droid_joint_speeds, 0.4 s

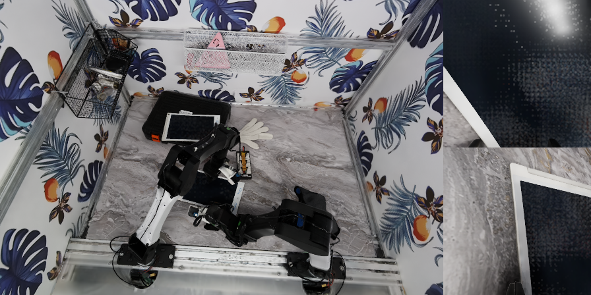R joints 73 113 46 26 18 -19, 182 112 14, 50 59 -63, 86 -28 42, 0. L joints -34 139 114 -83 1 88, 326 86 21, -26 16 -95, -81 50 31, 50. Camera -90 38 944, 52 2 -85, 6 -100 1

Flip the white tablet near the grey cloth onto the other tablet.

[-0.02, 0.05, -0.02, -0.10, 0.05, -0.01, 1.00, 0.00, -0.03, -0.06, -0.10, 0.05, 0.01, 0.46]
